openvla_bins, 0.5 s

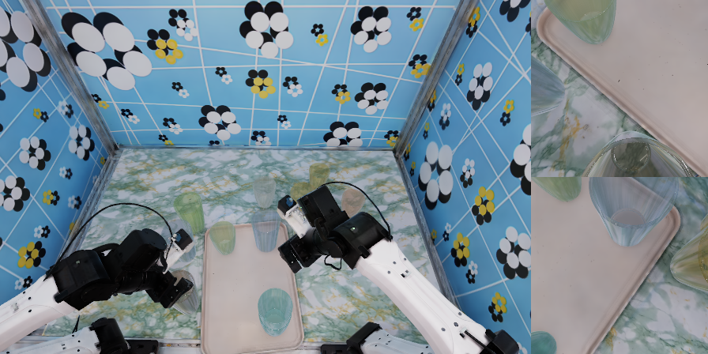R 80 163 738, -31 27 91, 76 -50 41, 92. L -214 232 733, 36 25 90, 72 54 -43, 90. Camera 889, -1 -64 -77

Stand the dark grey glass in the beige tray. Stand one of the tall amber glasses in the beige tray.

145 110 165 126 151 156 252 120 135 119 130 135 131 247
